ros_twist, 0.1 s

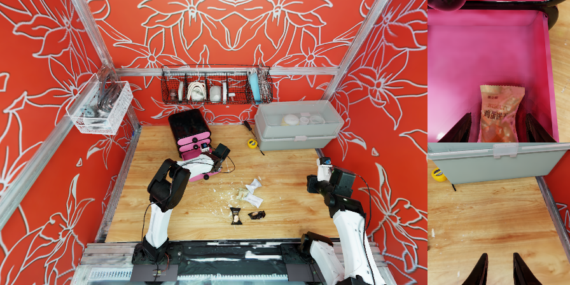R 264 -363 162, 76 -8 -64, -10 -99 1, 31. L 415 106 39, 54 21 -82, 36 -93 0, 58. Camera -122 69 874, 64 0 -77, 0 -100 -1

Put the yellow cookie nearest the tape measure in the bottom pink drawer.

right_twist: {linear: {x: 0.000, y: 0.000, z: 0.000}, angular: {x: 0.00, y: 0.00, z: 0.00}}
right_gripper: {position: 0.030}
left_twist: {linear: {x: 0.010, y: 0.002, z: 0.154}, angular: {x: 0.10, y: 0.15, z: -0.24}}
left_gripper: {position: 0.059}
